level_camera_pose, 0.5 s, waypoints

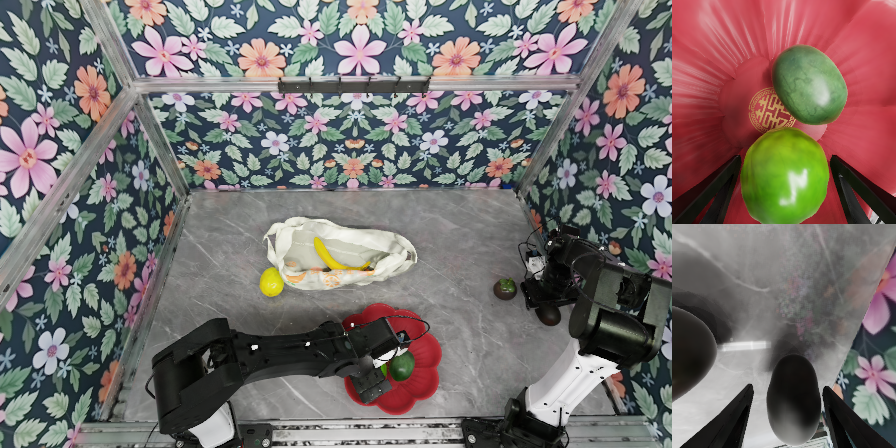R 540 847 419, 21 98 -3, 98 -21 5, 70. L 77 840 254, 32 94 14, 41 0 -91, 92. Camera 882, 0 78 63, 100 0 0
R635712355521598497598479505070 L519710313532594514541500409092

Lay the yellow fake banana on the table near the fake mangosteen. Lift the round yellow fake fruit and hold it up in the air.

R622688358518598502598482510065 L507687320531592523561499421092
